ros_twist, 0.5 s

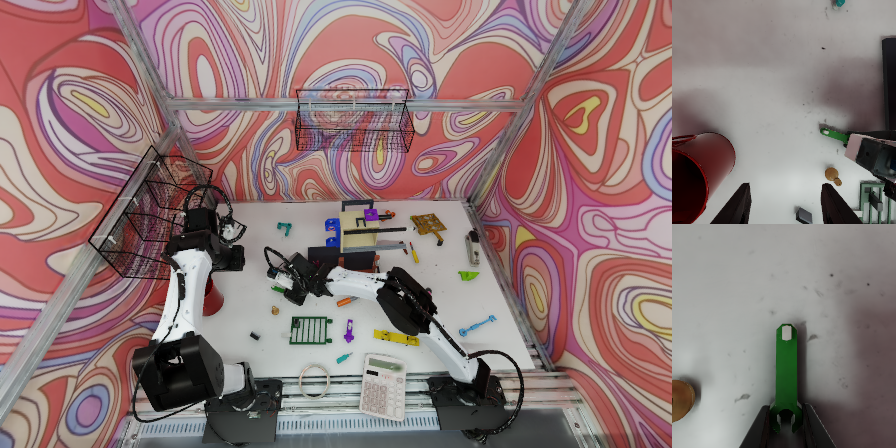R 304 215 14, 19 57 -80, 95 -32 0, 20. L 309 347 201, 40 -4 -91, -1 -100 5, 44. Camera -123 65 890, 64 -2 -77, -2 -100 1

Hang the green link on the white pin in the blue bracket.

right_twist: {linear: {x: 0.002, y: -0.017, z: 0.066}, angular: {x: -0.10, y: -0.18, z: 0.17}}
right_gripper: {position: 0.000}
left_twist: {linear: {x: 0.000, y: 0.000, z: 0.000}, angular: {x: 0.00, y: 0.00, z: 0.00}}
left_gripper: {position: 0.030}
